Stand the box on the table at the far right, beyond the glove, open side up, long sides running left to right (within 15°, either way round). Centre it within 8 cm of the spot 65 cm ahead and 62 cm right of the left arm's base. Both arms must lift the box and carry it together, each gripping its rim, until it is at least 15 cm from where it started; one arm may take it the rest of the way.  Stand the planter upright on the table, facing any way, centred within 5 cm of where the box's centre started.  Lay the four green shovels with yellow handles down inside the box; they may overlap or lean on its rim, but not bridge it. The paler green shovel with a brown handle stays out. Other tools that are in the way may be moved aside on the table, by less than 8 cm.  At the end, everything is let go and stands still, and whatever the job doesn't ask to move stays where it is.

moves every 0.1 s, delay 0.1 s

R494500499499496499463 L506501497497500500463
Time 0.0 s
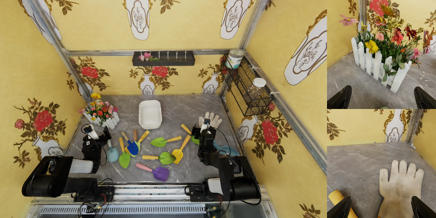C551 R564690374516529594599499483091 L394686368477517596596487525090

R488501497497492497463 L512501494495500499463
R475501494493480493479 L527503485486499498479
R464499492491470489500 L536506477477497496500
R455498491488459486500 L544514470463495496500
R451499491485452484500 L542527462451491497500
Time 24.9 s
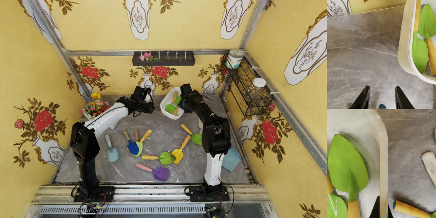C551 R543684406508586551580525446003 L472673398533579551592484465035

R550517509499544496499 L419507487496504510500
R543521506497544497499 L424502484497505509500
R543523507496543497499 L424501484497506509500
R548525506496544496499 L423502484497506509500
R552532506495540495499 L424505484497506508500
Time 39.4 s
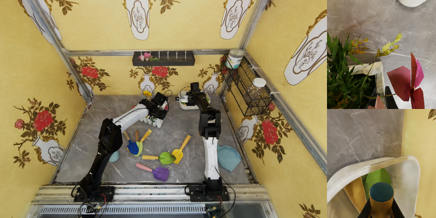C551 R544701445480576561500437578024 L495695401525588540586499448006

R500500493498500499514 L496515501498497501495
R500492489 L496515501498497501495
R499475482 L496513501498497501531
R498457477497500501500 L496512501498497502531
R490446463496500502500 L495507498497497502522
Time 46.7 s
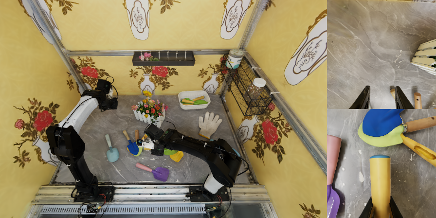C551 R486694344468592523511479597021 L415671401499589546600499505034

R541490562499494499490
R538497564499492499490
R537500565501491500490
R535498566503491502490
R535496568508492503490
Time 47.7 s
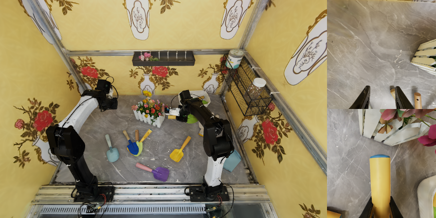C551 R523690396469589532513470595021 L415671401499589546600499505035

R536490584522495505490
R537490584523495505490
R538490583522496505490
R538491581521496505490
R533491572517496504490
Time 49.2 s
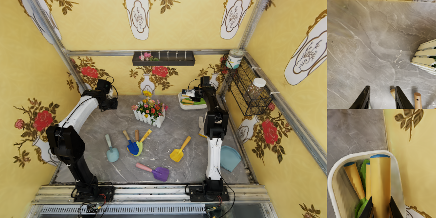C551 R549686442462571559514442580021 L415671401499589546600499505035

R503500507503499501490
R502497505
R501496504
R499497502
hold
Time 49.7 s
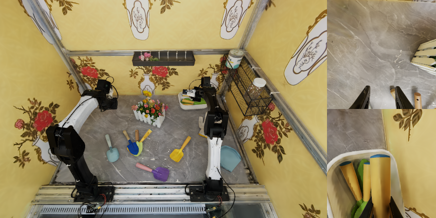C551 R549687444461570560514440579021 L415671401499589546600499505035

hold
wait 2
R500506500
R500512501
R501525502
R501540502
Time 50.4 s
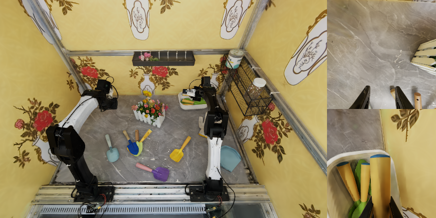C551 R549686445460568562514438577021 L415671401499589546600499505035

R501547502
R501546503
R500533502
R500521501
R500511501
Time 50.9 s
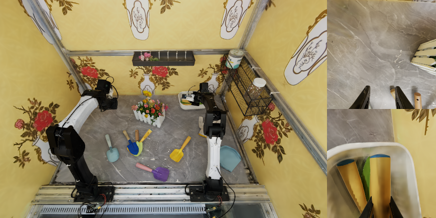C551 R549700445460569560514440579021 L415671401499589546600499505035

R500507500
R501507498499501500517
R501506496498501500517
R503499491497501500514
R506492486497500500500
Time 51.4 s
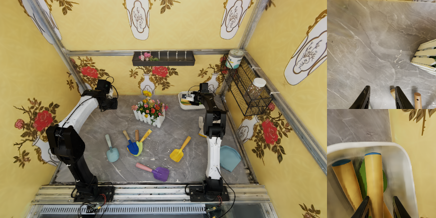C551 R550699447460568562514438577036 L415671401499589546600499505035

R508475480497501500500
R510458473497501500500
R509442460
R505432450
R502440438
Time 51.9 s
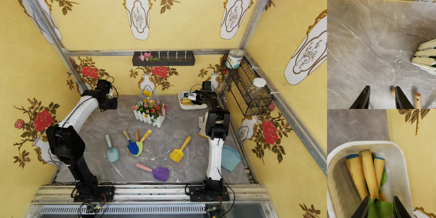C551 R552691441461569561514439578036 L415671401499589546600499505035

R501452434
R501473445
R502487460497500500500
R501497476497500500500
R500502483496500500500
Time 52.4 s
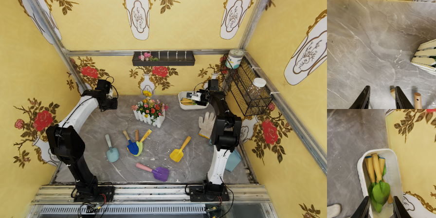C551 R553674423461568562514437577036 L415671401499589546600499505035

R500500488
R501497489
R501497489
R500497489
R500497490
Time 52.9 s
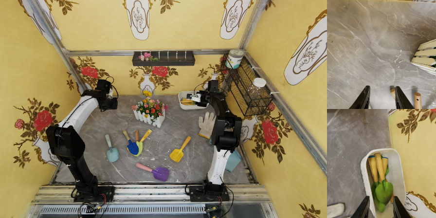C551 R553675422461569561514439578036 L415671401499589546600499505035

R500497493
R500498496
hold
R500503499
R501502500
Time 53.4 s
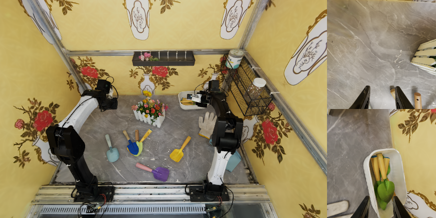C551 R553674419461569560514440578036 L415671401499589546600499505035

hold
hold
hold
hold
hold
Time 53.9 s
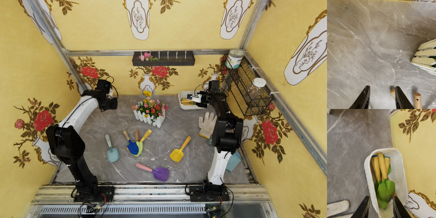C551 R553674419461570560514440579036 L415671401499589546600499505035

hold
hold
hold
hold
hold
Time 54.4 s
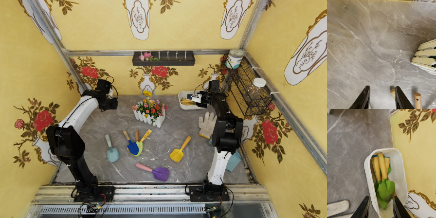C551 R553674419461570560514440579036 L415671401499589546600499505035

hold
hold
hold
hold
hold
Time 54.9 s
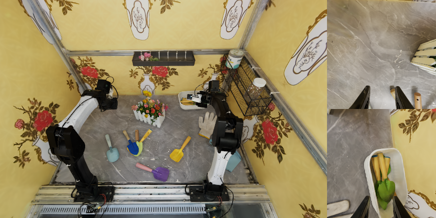C551 R553674419461570560514440579036 L415671401499589546600499505035

done
